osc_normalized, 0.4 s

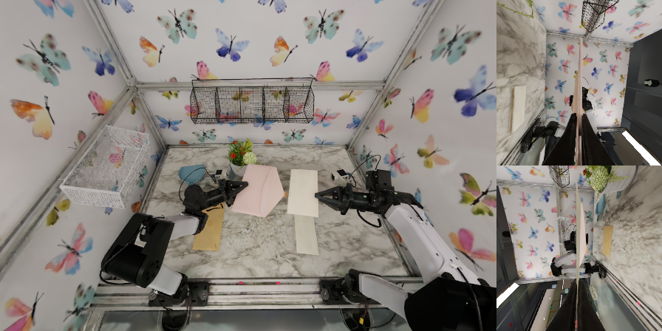R 244 -181 268, 24 96 -14, -3 -14 -99, 1. L 313 73 229, 36 -93 10, 6 13 99, 5. Camera -52 60 796, 63 0 -77, -1 -100 0

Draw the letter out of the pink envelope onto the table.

[-0.002, -0.003, 0.002, 0.000, 0.000, 0.000, 1.00, 0.002, 0.001, 0.004, -0.002, -0.004, 0.003, 1.00]
